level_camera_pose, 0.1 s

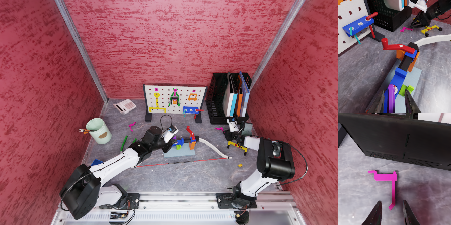R 415 839 519, -14 71 69, 98 -1 21, 30. L 35 712 390, 71 50 50, 57 2 -82, 31. Camera 879, 1 77 63, 100 -2 0
R604710380486571569598499521030 L509678348571550550557502418031

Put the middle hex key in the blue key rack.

L509676349571548551557503418026
